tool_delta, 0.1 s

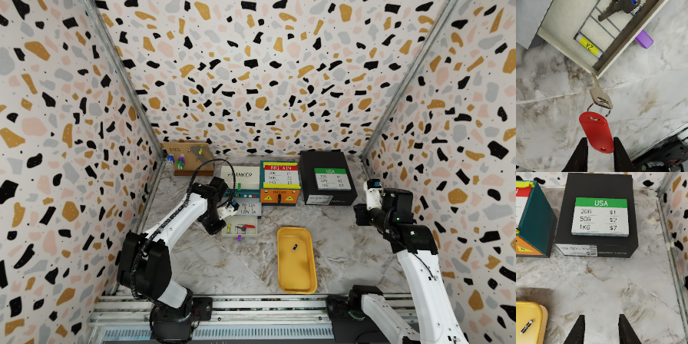R 370 652 372, 0 70 71, 100 -1 1, 30. L -155 786 348, 0 100 -2, 64 -1 -77, 23. Camera 905, 1 78 63, 100 -2 0

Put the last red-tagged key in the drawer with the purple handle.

R500500500500500500500 L542495491502501531496
